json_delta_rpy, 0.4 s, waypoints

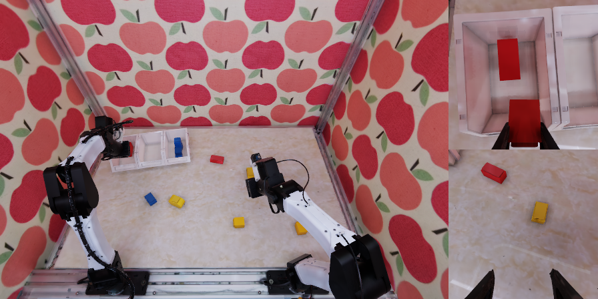R 315 -180 132, 61 20 -77, 30 -96 -2, 58. L 492 390 102, 44 3 -90, 8 -100 0, 31. Camera -132 -66 873, 64 1 -77, 0 -100 -1

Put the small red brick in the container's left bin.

{"right": {"position": {"x": -0.4, "y": -0.4, "z": -0.3}, "rotation": {"roll": 0.1, "pitch": 0.2, "yaw": 0.4}, "grip": 0.61}, "left": {"position": {"x": 10.0, "y": 12.0, "z": -42.0}, "rotation": {"roll": 0.2, "pitch": 1.5, "yaw": 2.7}, "grip": 0.16}}
